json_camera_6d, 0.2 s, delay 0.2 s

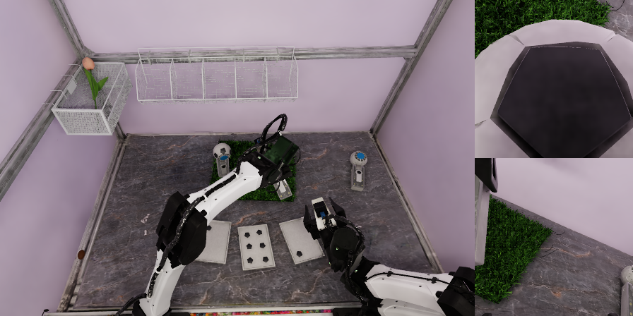R 254 148 832, -10 -69 72, 91 -35 -21, 73. L 126 48 898, 22 6 97, 90 -41 -17, 51. Camera 878, -1 -64 -77
{"right": {"position": [0.254, 0.148, 0.832], "rotation": [-0.397, -0.636, -0.661, 0.912, -0.350, -0.211], "gripper": 0.073}, "left": {"position": [0.126, 0.048, 0.898], "rotation": [-0.385, -0.912, 0.141, 0.897, -0.405, -0.174], "gripper": 0.051}}

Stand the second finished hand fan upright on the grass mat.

{"right": {"position": [0.316, 0.130, 0.866], "rotation": [-0.242, -0.814, -0.528, 0.968, -0.165, -0.189], "gripper": 0.074}, "left": {"position": [0.083, 0.000, 0.913], "rotation": [-0.301, -0.921, -0.247, 0.953, -0.279, -0.120], "gripper": 0.009}}
